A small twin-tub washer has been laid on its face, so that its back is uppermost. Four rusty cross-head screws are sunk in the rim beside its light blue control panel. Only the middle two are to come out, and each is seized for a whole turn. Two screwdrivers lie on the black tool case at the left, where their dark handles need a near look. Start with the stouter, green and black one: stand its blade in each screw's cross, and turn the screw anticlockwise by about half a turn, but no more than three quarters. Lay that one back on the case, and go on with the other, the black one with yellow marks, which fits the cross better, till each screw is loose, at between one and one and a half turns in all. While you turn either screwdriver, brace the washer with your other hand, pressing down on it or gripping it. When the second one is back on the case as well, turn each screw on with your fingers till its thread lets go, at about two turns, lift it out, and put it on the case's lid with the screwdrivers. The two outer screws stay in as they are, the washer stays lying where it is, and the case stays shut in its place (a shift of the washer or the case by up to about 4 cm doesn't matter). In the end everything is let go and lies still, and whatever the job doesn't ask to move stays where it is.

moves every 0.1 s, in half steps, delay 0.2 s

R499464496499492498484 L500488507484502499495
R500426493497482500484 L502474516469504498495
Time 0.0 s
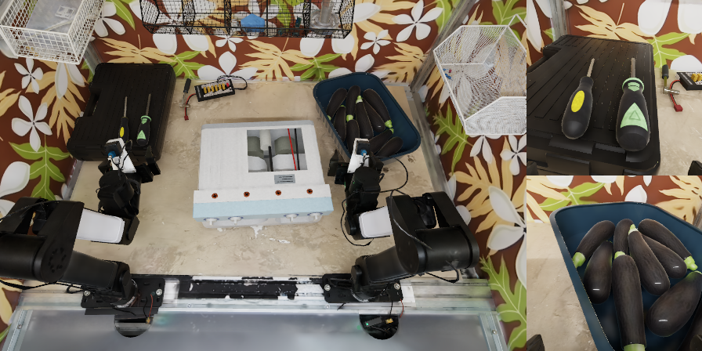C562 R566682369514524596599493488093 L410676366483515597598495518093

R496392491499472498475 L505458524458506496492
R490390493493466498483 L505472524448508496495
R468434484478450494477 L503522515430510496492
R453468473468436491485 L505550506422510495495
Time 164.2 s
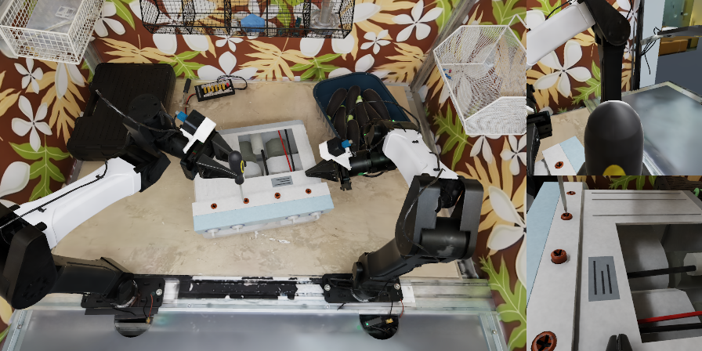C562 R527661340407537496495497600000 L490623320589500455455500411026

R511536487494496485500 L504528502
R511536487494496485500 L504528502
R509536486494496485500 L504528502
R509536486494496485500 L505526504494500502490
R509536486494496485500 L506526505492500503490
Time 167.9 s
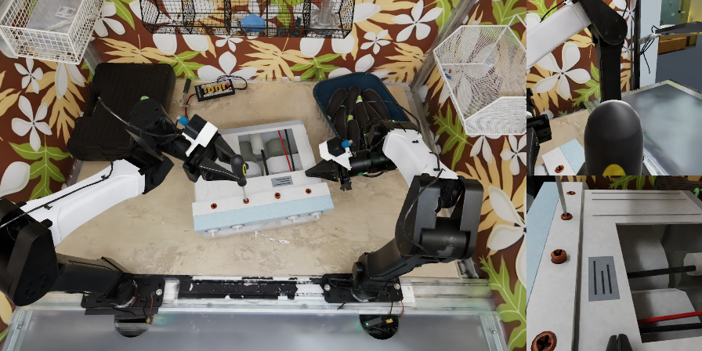C562 R527661340407537496495497600000 L491624319589500454454504411026

R509536486494496485500 L506520508490498507490
R511536487494496485500 L506520508489498505490
R511536487494496485500 L504520509489498505490
R511536487494496485500 L504520509489498505490
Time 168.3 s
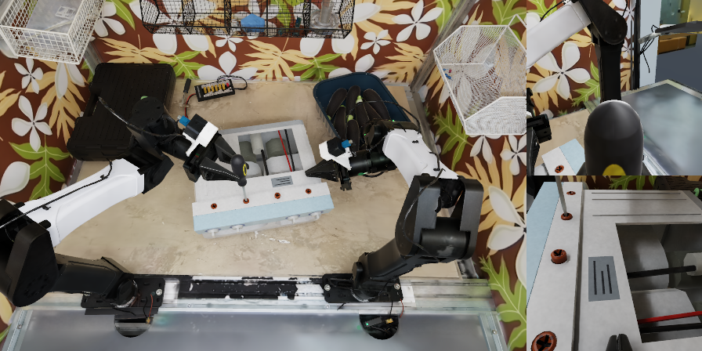C562 R527661340407537496495497600000 L491624319589500454454504411026

R509536486494496485500 L504520509489498505490
R509536486494496485500 L505520506489498505490
R509536486494496485500 L505520506489498505490
R511536487494496485500 L504522509489492505490
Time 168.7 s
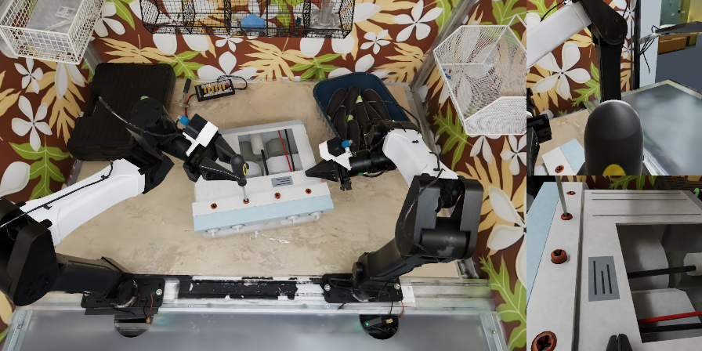C562 R527661340407537496495497600000 L491624319589500454454503411026

R511536487494496485500 L505522514489486505490
R511536487494496485500 L505522514489476505490
R509536486494496485500 L505522514489468505490
R509536486494496485500 L505522514489454505490
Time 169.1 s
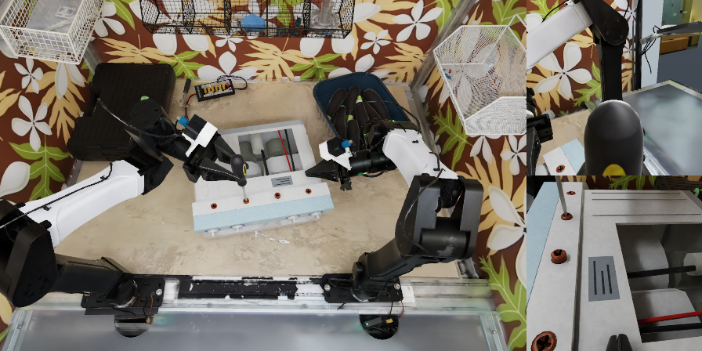C562 R527661340407537496495497600000 L491624319590499456456504410026

R509536486494496485500 L508520514489444505490
R511536487494496485500 L508518514489436505490
R511536487494496485500 L507518517488432507490
R511536487494496485500 L507518522488430507490
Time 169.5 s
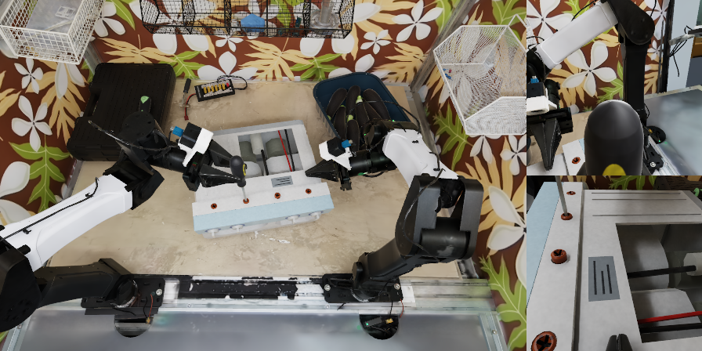C562 R527661340407537496495497600000 L491625319597498476476504403026

R509536486494496485500 L505518524488430507490
R509536486494496485500 L503518525486430505490
R511536487494496485500 L501518524486428505490
R509536486494496485500 L499518526488428504490
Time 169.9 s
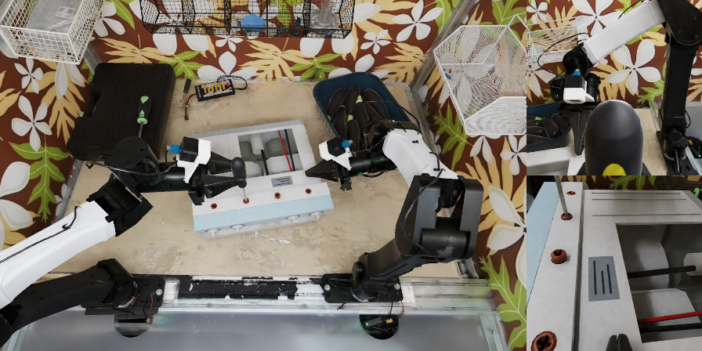C562 R527661340407537496495497600000 L492625320600498508508504400026

R511536487494496485500 L497518527487426502490
R509536486494496485500 L495518526488426501490
R509536486494496485500 L492518526488426501490
R509536486494496485500 L487516527488426501490
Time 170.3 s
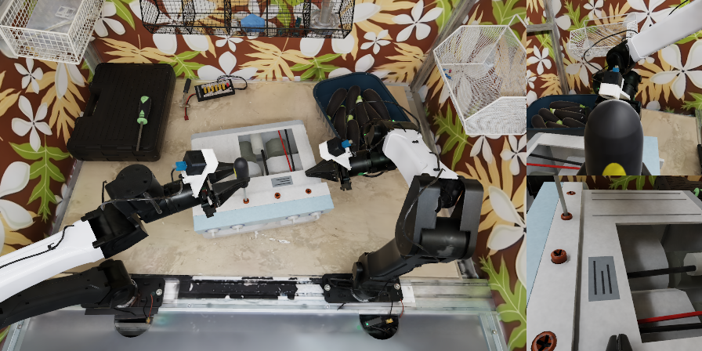C562 R527661340407537496495497600000 L493624320591499541541504409026

R511536487494496485500 L485512526490426500490
R511536487494496485500 L483510525490426497490
R511536487494496485500 L482510523492424499490
R509536486494496485500 L481508521493424498490
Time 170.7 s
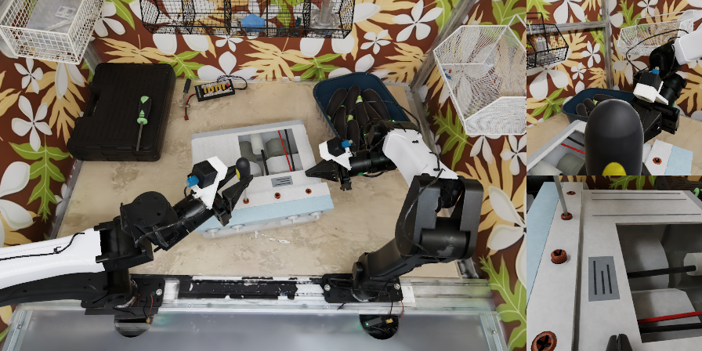C562 R527661340407537496495497600000 L493624321573499568568504427026

R509536486494496485500 L478508521493424498490
R509536486494496485500 L477508519495424496490
R509536486494496485500 L477506517496424495490
R509536486494496485500 L478508514496424495490
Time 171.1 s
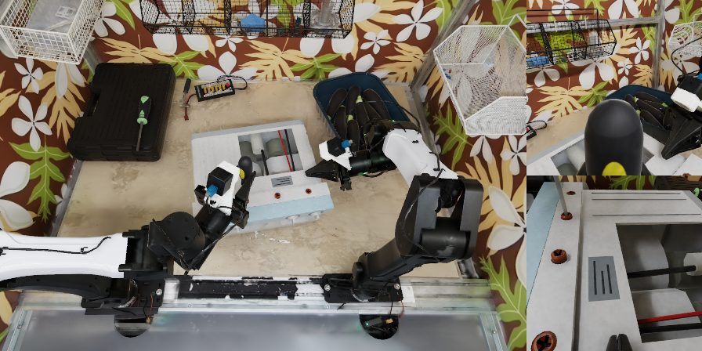C562 R527661340407537496495497600000 L493624322547500588588504453026

R509536486494496485500 L480510510496426495490
R511536487494496485500 L480510507499448496490
R509536486494496485500 L482508506498468494490
R511536487494496485500 L485504503498494494490
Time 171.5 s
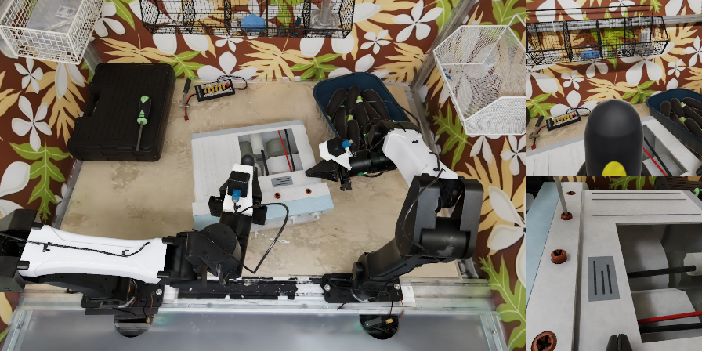C562 R527661340407537496495497600000 L493624323514500599599505486026

R511536487494496485500 L492498503498512497490
R509536486494496485500 L495482504498518497490
R509536486494496485500 L495464504499518498490
R511536487494496485500 L497448502500512500490
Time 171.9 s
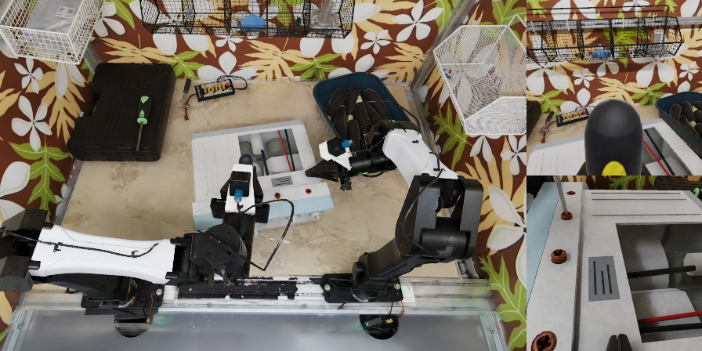C562 R527661340407537496495497600000 L492624323511500599599503489026

R511536487494496485500 L495434504
R509536486494496485500 L491430502499518496490
R511536487494496485500 L487434499500534493490
R511536487494496485500 L487444499498566491490
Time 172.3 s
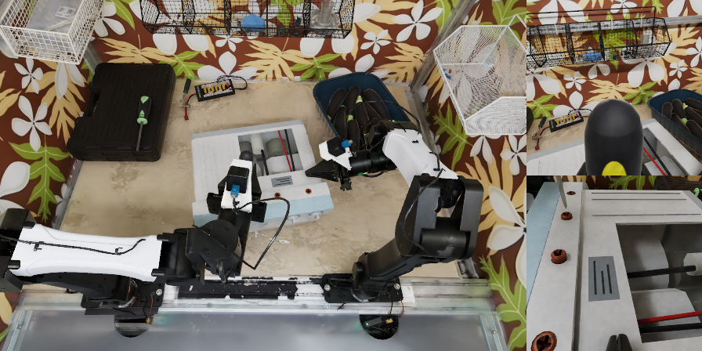C562 R527661340407537496495497600000 L493620323518501598598506482026

R509536486494496485500 L496454498497592492490
R509536486494496485500 L511476492496612495490
R509536486494496485500 L531490478497626500490
R511536487494496485500 L546502461497638502490
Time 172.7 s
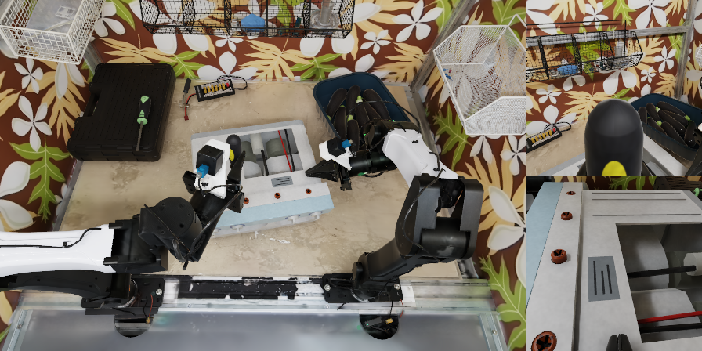C562 R527661340407537496495497600000 L487612326543500590590503457026

R511536487494496485500 L552504449495648504490
R509536486494496485500 L545496440494658499490
R511536487494496485500 L533484434495666494490
R509536486494496485500 L524474428497664492490
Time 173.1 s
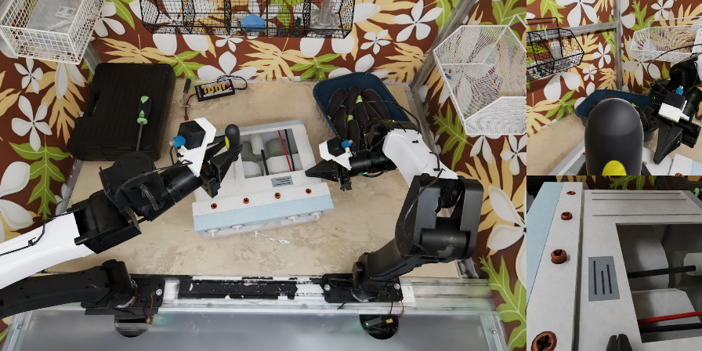C562 R527661340407537496495497600000 L488614330578504562562503422026

R509536486494496485500 L514458425499660486490
R511536487494496485500 L500440423506640481490
R511536487494496485500 L490438425511618477490
R509536486494496485500 L484450427515590479490
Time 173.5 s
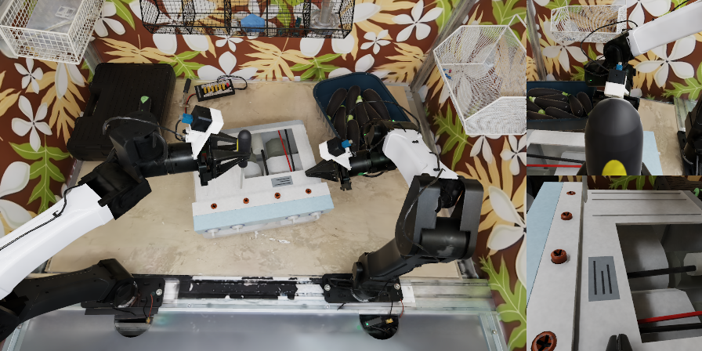C562 R527661340407537496495497600000 L493620330598510515516492402026

R511536487494496485500 L486462433517566483490
R509536486494496485500 L488472449517544485490
R509536486494496485500 L491486467515530489490
R509536486494496485500 L492500479511518492490
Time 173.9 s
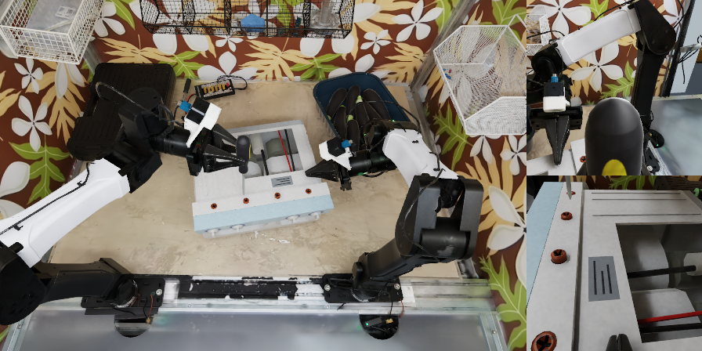C562 R527661340407537496495497600000 L493619325597503475475492404026

R511536487494496485500 L493512488508510494490
R509536486494496485500 L494508492506506495490
R511536487494496485500 L496496495505504496490
R511536487494496485500 L496486498506504495490
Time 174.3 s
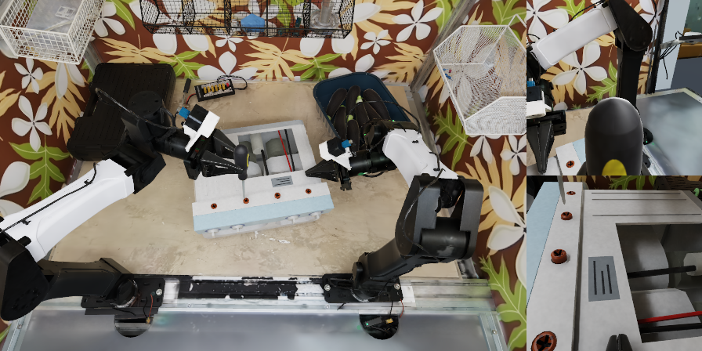C562 R527661340407537496495497600000 L492621322594501466466495406026

R509536486494496485500 L496486498505502496490
R509536486494496485500 L496486498505502496490
R511536487494496485500 L497486500505502496490
R509536486494496485500 L497486500
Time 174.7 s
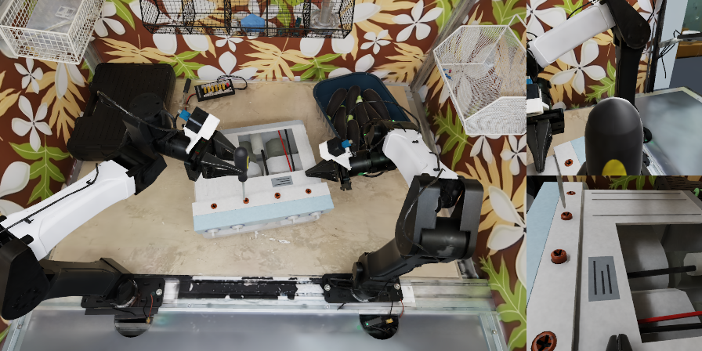C562 R527661340407537496495497600000 L492621321594501465466496406026

R509536486494496485500 L497488500
R511536487494496485500 L498490501
R511536487494496485500 L500492500
R511536487494496485500 L500492500
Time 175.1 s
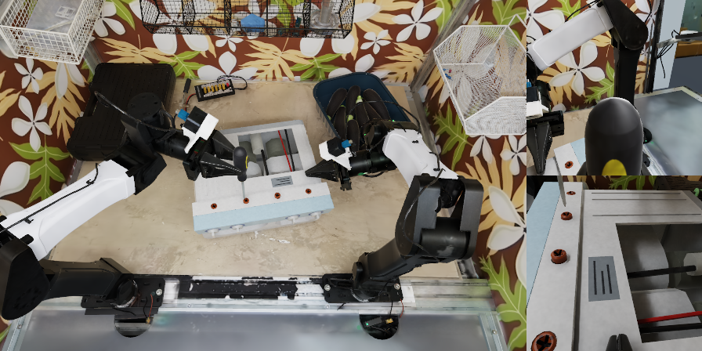C562 R527661340407537496495497600000 L492621321594501465465497406026

R511536487494496485500 L501492502
R509536486494496485500 L501494502
R511536487494496485500
R509536486494496485500
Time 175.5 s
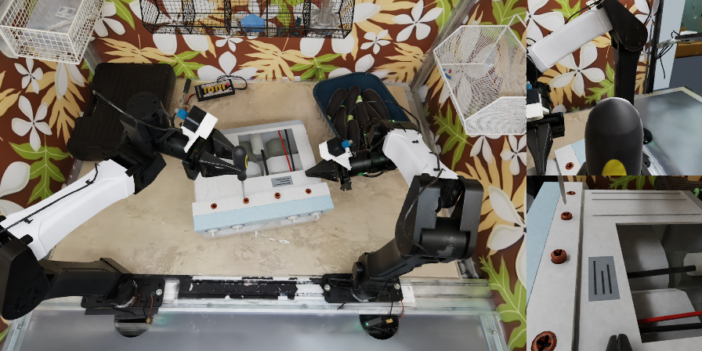C562 R527661340407537496495497600000 L492620321594500465465498407026

R511536487494496485500
R509536486494496485500
R509536486494496485500 L506504498500512500490
R511536487494496485500 L511506495500526500490
R511536487494496485500 L508508494500524500490
R511536487494496485500 L502506489500518500490
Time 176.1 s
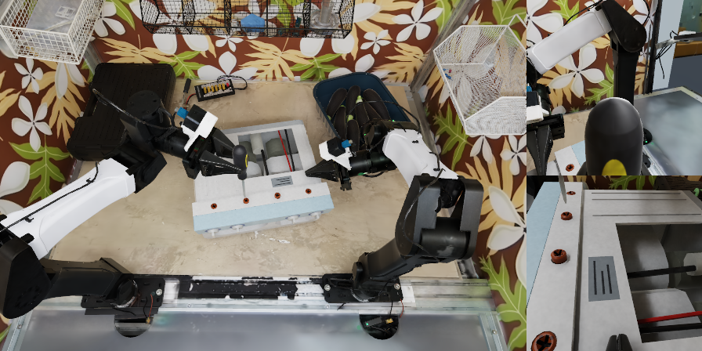C562 R527661340407537496495497600000 L492620322593500462462498407026

R511536487494496485500 L494502485502512499490
R511536487494496485500 L494504485503508498490
R509536486494496485500 L495510489502506499490
R509536486494496485500 L497516492
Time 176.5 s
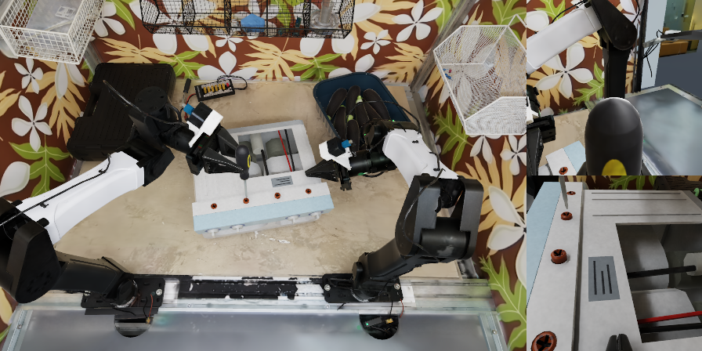C562 R527661340407537496495497600000 L493621322589500455455498411026

R511536487494496485500 L498526494
R511536487494496485500 L499532496495502504490
R511536487494496485500 L500536493494500505490
R511536487494496485500 L500536493495500504490
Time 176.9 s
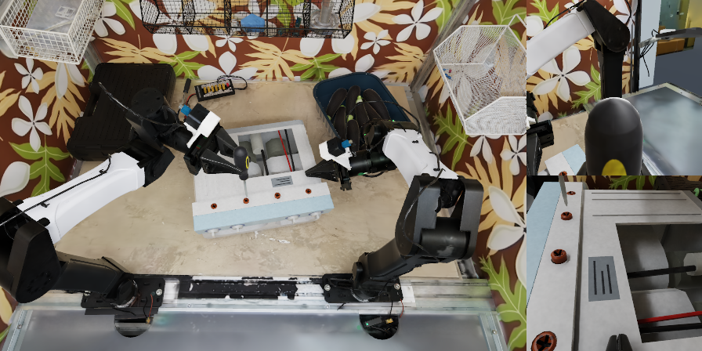C562 R527661340407537496495497600000 L492620321588500453453501412026

R511536487494496485500 L500536493495500504490
R511536487494496485500 L500536493
R509536486494496485500 L500530493
R509536486494496485500 L500524493
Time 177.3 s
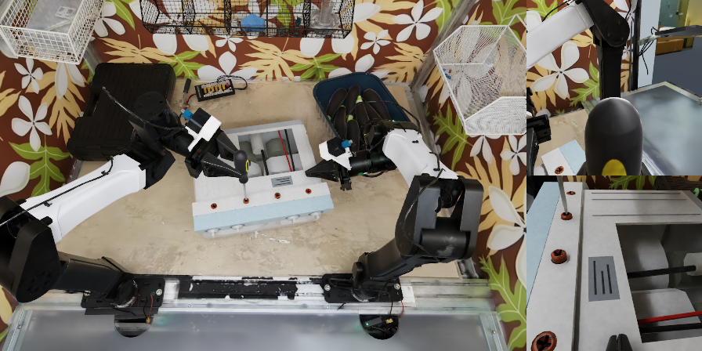C562 R527661340407537496495497600000 L492623321588500453453500412026

R509536486494496485500 L500520493
R511536487494496485500 L501518494
R511536487494496485500 L501518494
R511536487494496485500 L501518494
R509536486494496485500 L499516496
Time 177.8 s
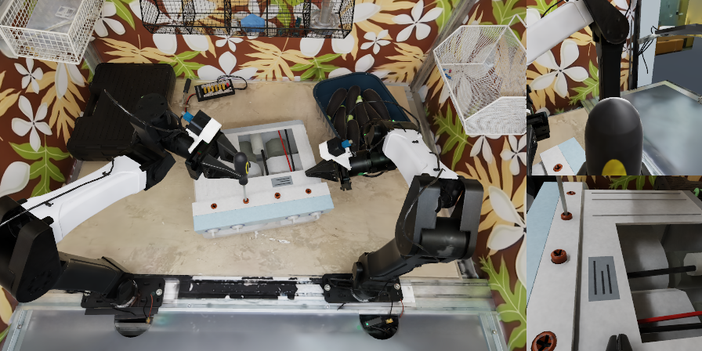C562 R527661340407537496495497600000 L492624320588500453453500412026

R509536486494496485500 L499516496
R509536486494496485500 L502516499494500502490
R511536487494496485500 L501516502492500503490
R509536486494496485500 L502516503491500504490
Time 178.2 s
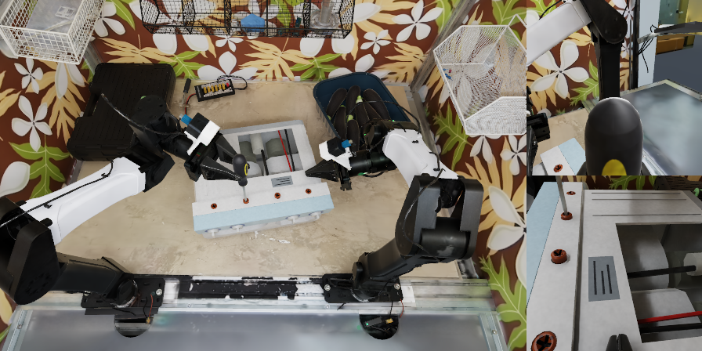C562 R527661340407537496495497600000 L491624320588500453453502412026

R511536487494496485500 L504516505489500505490
R509536486494496485500 L504516505489500505490
R509536486494496485500 L505514506488500507490
R509536486494496485500 L505514506488500507490
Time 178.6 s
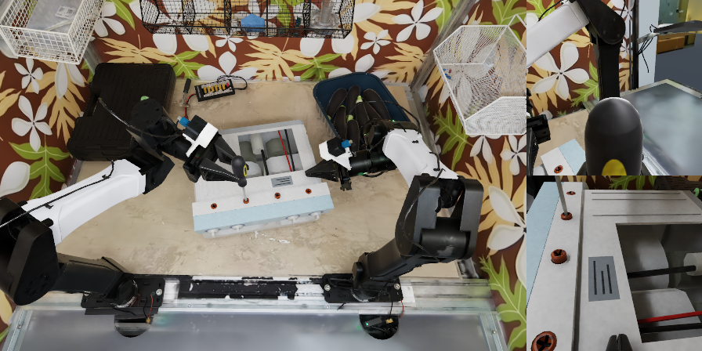C562 R527661340407537496495497600000 L491624319588500453453504412026

R511536487494496485500 L505516506489500508490
R509536486494496485500 L505514506489500508490
R511536487494496485500 L505514506490500507490
R511536487494496485500 L504514505490500507490
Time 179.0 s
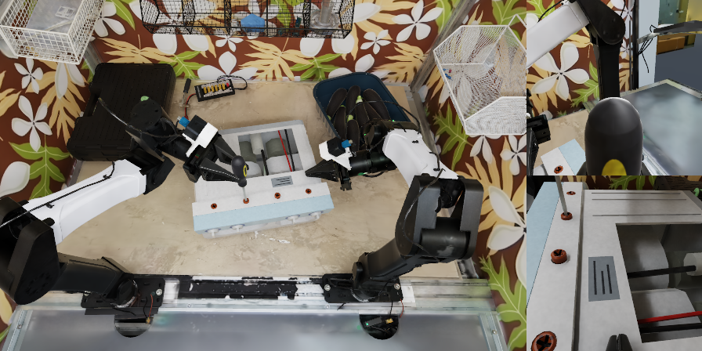C562 R527661340407537496495497600000 L491624319588500453453504412026

R509536486494496485500 L504514505489500505490
R509536486494496485500 L504514505491500504490
R511536487494496485500 L504514505489500505490
R511536487494496485500 L504514505489500505490
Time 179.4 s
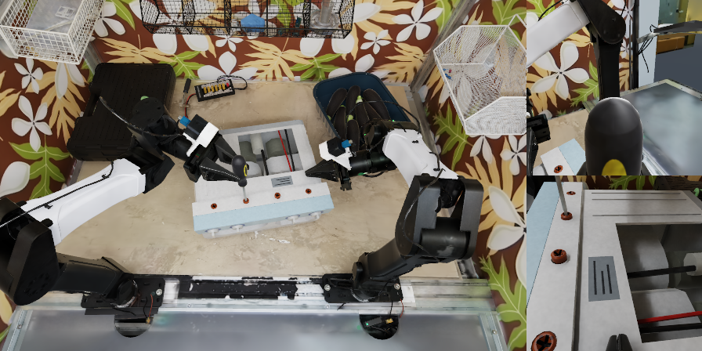C562 R527661340407537496495497600000 L491624319588500453453504412026

R511536487494496485500 L504514505490500507490
R509536486494496485500 L504516505490500507490
R509536486494496485500 L504514505490500507490
R509536486494496485500 L504514505490500507490
